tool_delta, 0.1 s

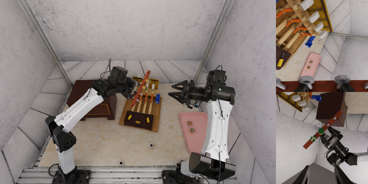R 164 462 423, -79 36 50, -47 18 -87, 44. L -8 546 521, 62 58 53, 42 -81 40, 49. Camera 881, -1 74 67, 100 1 0

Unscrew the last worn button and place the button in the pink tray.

R502500501499500503501 L493511495500483474456
